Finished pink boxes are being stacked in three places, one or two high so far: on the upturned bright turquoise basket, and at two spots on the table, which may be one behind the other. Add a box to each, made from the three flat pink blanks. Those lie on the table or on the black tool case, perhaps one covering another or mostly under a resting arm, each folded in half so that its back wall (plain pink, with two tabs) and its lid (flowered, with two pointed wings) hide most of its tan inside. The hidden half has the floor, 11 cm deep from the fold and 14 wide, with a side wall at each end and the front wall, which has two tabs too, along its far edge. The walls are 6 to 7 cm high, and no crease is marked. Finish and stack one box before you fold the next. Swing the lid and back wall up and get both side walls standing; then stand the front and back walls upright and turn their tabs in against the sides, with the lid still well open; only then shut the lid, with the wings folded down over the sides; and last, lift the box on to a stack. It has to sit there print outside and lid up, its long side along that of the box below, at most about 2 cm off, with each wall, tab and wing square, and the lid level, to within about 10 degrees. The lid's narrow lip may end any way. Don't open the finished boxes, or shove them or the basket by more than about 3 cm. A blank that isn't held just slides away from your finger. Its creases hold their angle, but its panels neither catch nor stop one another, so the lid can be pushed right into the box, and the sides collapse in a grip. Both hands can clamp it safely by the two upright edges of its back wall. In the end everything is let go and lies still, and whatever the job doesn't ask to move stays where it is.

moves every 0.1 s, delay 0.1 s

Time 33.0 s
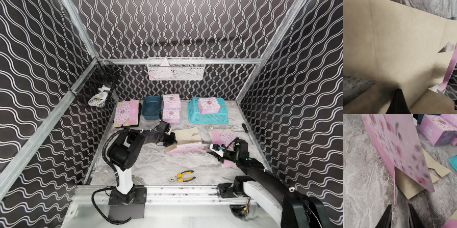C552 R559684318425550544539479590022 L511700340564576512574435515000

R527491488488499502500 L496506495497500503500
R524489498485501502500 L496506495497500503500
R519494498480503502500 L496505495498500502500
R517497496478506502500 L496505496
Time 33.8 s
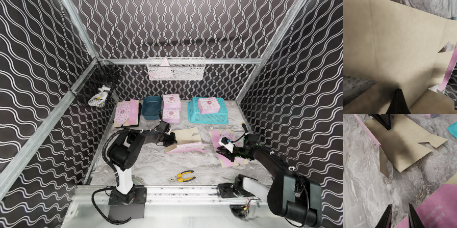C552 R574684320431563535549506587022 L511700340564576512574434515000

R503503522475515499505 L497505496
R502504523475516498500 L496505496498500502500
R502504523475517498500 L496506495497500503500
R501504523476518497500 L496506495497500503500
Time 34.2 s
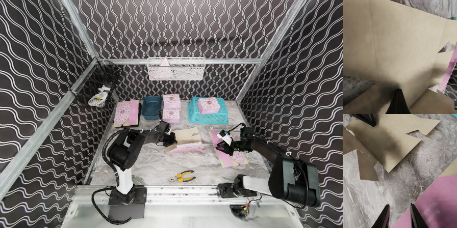C552 R575686327436572527559524577028 L511700340564576512574434515000

R495503521476518497500 L496505495498500502500
R488503518475518498500 L496505496498500502500
R483503514475518498500 L496505496498500502500
R482503512474518498500 L496505495498500503500
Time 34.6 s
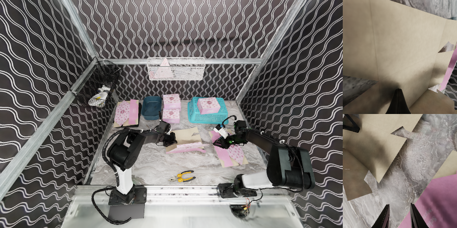C552 R572688335442579518571538560028 L511700340564576512574434515000

R482503511474518497505 L496506495497500503500
R482503511474519497505 L496506495497500502500
R482503510475518497500 L496505495498500502500
R484503507476517497500 L496505496498500502500
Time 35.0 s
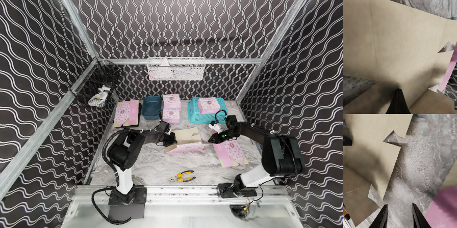C552 R566689339445583510578546542032 L511700340564576512574434515000

R488502505479514497500 L496505496498500502500
R490501503483512498500 L496506495497500503500
R492500503486510498500 L496506495497500503500
R493500502487508498500 L496505495498500503500
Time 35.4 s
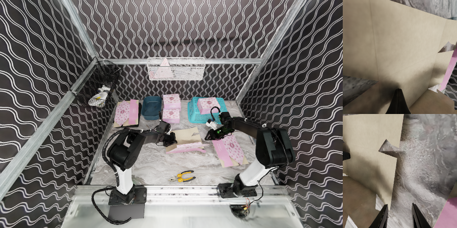C552 R562690342448585503583550525032 L511700340564576512574434515000

R493500503488507499500 L496505496498500502500
R493500503489506499500 L497505496498500502500
R493500503489506499500 L497505495498500502500
R494499501491505499500 L496505495498500502500
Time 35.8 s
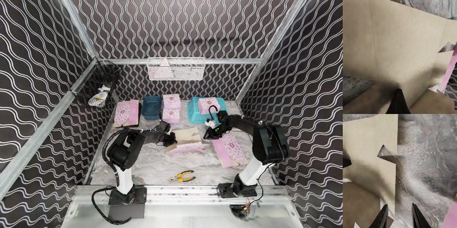C552 R560690344448586499584551516032 L511700340564576512574434515000

R496499500493503499500 L496505495497500502500
R498499497494502499500 L496505495497500502500
R499499498495501499500 L496505495497500503500
R499499498496501500500 L496505496498500503500
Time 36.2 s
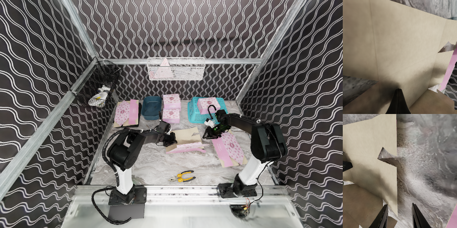C552 R559690345449586497585551512032 L511700340564576512574434515000

R499499499496501500500 L496505496498500502500
R498500498497501500500 L496505496498500502500
R498500499 L497505496498500502500
L496505495498500502500
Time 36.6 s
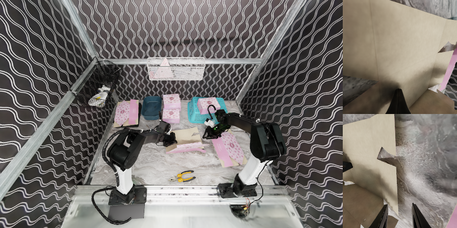C552 R559690345449586495585551509032 L511700340564576512574434515000

L496505495498500502500
L496506495497500503500
L496506495497500503500
R494511506500498500500 L496505495497500503500
R487523511500497500500 L496505496498500502500
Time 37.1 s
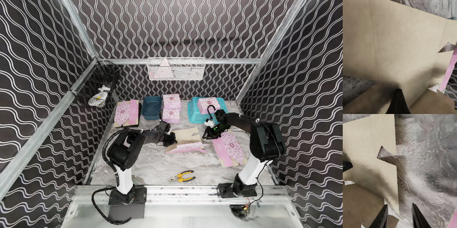C552 R559690344449586494585551509032 L511700340564575512574434515000

R484524508 L497505496498500502500
R483518503 L497505496498500502500
R480506500504500501500 L496505495498500502500
R477502498503501501500 L496505495497500502500
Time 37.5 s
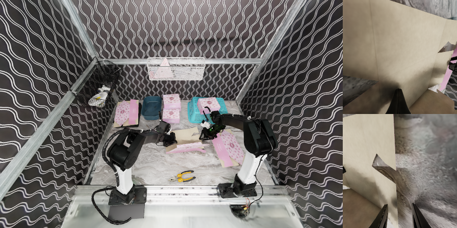C552 R554697346450586491585551510032 L511700340564575512574434515000

R485503494503501494500 L496505495497500503500
R495501494503501488500 L496505495497500503500
R500495495504502481494 L496505496498500502500
R500488495505502477494 L497505496498500502500
